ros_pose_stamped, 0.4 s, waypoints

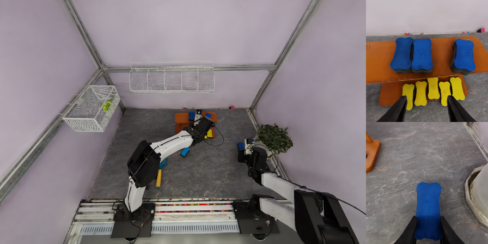R 309 -327 61, 81 -6 -58, -8 -100 0, 29. L 434 -42 172, 81 -9 -58, -9 -100 3, 58. Camera -47 57 794, 64 -1 -77, -1 -100 0
right_pose: {position: {x: 0.3092, y: -0.3266, z: 0.0612}, orientation: {x: 0.887, y: -0.035, z: 0.460, w: 0.017}}
right_gripper: {position: 0.0291}
left_pose: {position: {x: 0.4336, y: -0.0415, z: 0.1722}, orientation: {x: 0.889, y: -0.034, z: 0.456, w: 0.035}}
left_gripper: {position: 0.0578}

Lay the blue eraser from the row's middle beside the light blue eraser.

right_pose: {position: {x: 0.3053, y: -0.3235, z: 0.0589}, orientation: {x: 0.887, y: -0.030, z: 0.460, w: 0.011}}
right_gripper: {position: 0.0152}
left_pose: {position: {x: 0.4303, y: -0.0405, z: 0.1742}, orientation: {x: 0.889, y: -0.026, z: 0.458, w: 0.020}}
left_gripper: {position: 0.0585}
